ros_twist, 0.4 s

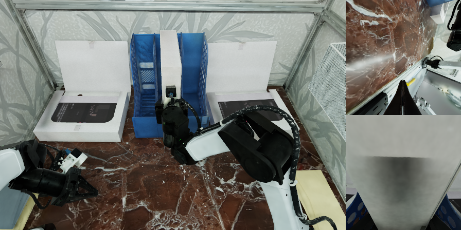R 466 0 168, 100 3 -2, 3 -100 2, 63. L 149 217 103, 7 -76 -65, 7 -64 76, 0. Camera -117 -1 707, 68 -1 -73, 0 -100 1

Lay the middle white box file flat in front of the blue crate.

right_twist: {linear: {x: 0.001, y: 0.006, z: 0.091}, angular: {x: 0.00, y: 0.00, z: 0.00}}
right_gripper: {position: 0.021}
left_twist: {linear: {x: 0.000, y: 0.000, z: 0.000}, angular: {x: 0.00, y: 0.00, z: 0.00}}
left_gripper: {position: 0.000}
